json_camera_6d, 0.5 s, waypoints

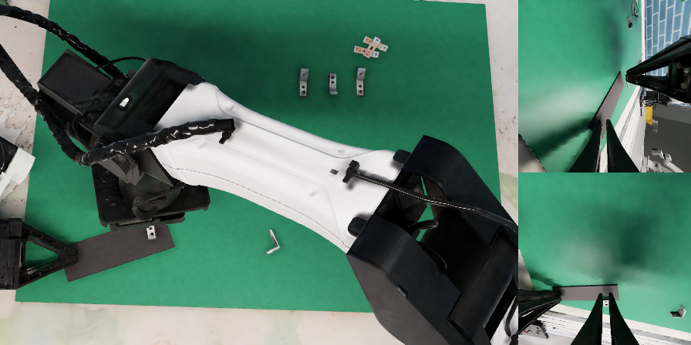R -114 41 843, -14 36 92, 97 -15 21, 7. L -202 86 840, 81 8 58, 59 -10 -80, 6. Camera 854, 7 -32 -94
{"right": {"position": [-0.114, 0.041, 0.843], "rotation": [-0.212, -0.921, 0.326, 0.967, -0.150, 0.205], "gripper": 0.007}, "left": {"position": [-0.202, 0.086, 0.840], "rotation": [0.007, -0.992, 0.128, 0.590, -0.100, -0.801], "gripper": 0.006}}

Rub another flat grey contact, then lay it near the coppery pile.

{"right": {"position": [-0.033, -0.017, 0.835], "rotation": [-0.149, -0.932, 0.331, 0.981, -0.098, 0.166], "gripper": 0.000}, "left": {"position": [-0.204, 0.091, 0.843], "rotation": [0.006, -0.988, 0.154, 0.604, -0.119, -0.788], "gripper": 0.007}}
